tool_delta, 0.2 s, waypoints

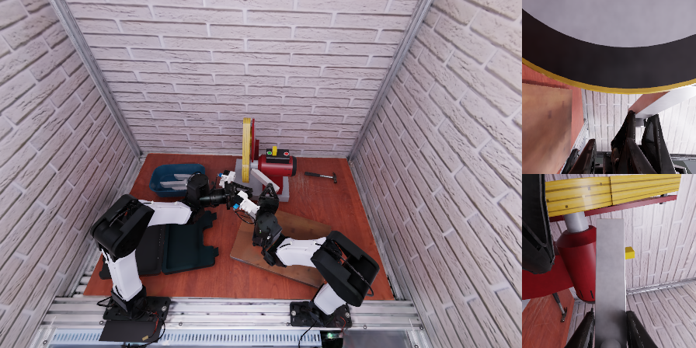R 52 647 478, 15 -8 99, 13 -99 -10, 27. L -21 691 489, 98 5 19, 5 -100 -1, 26. Camera 887, 3 76 65, 100 -3 0

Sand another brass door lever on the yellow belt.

R520475491507513487473 L524519499494509507499
